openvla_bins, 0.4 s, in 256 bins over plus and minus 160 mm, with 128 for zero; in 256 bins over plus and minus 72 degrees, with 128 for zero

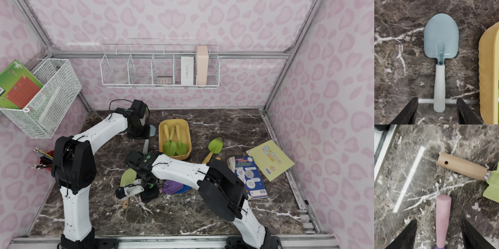R -179 294 711, -30 73 61, -44 -67 60, 58. L -229 61 878, 0 37 93, 100 0 0, 49. Camera 803, 0 -64 -77

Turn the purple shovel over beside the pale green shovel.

133 147 147 127 130 127 156 128 128 128 128 128 128 133
